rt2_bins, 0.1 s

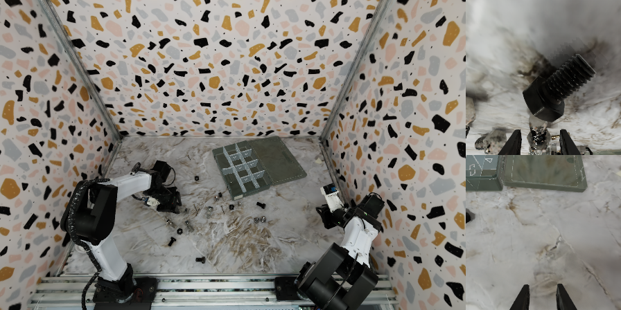R 246 -398 123, 68 24 -69, 33 -94 1, 25. L 298 173 29, -2 -36 -93, 100 -9 2, 34. Camera -131 -47 883, 65 -2 -76, -1 -100 1

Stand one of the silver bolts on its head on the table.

0 128 128 128 128 128 128 188 128 128 128 128 128 128 166
